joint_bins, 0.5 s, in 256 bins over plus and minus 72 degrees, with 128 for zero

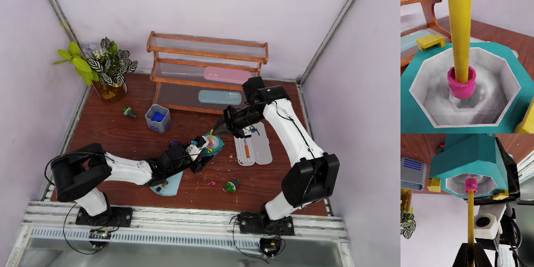R joints 18 91 86 -75 -50 102, 255 -91 241, -12 76 -63, -99 -15 0, 6. L joints -59 95 34 41 -8 -2, 242 -66 112, 58 -73 -35, -78 -62 0, 58. Camera -135 -40 883, 51 0 -86, 4 -100 2

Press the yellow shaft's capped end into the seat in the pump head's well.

128 128 128 128 128 128 0 128 128 128 128 128 128 47
